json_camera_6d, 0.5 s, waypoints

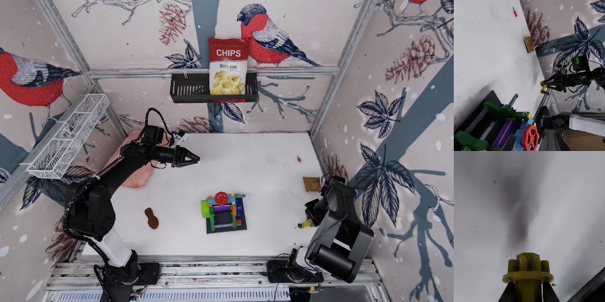R 346 289 811, -7 66 75, 39 71 -59, 19. L -128 37 803, 93 18 32, 36 -31 -88, 31. Camera 881, -1 -64 -77
{"right": {"position": [0.346, 0.289, 0.811], "rotation": [0.919, -0.250, 0.306, 0.389, 0.712, -0.585], "gripper": 0.019}, "left": {"position": [-0.128, 0.037, 0.803], "rotation": [0.056, -0.932, 0.358, 0.363, -0.315, -0.877], "gripper": 0.031}}

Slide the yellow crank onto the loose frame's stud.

{"right": {"position": [0.299, 0.260, 0.829], "rotation": [0.389, -0.562, 0.730, 0.857, 0.511, -0.064], "gripper": 0.000}, "left": {"position": [-0.128, 0.037, 0.803], "rotation": [0.056, -0.933, 0.357, 0.362, -0.314, -0.878], "gripper": 0.030}}
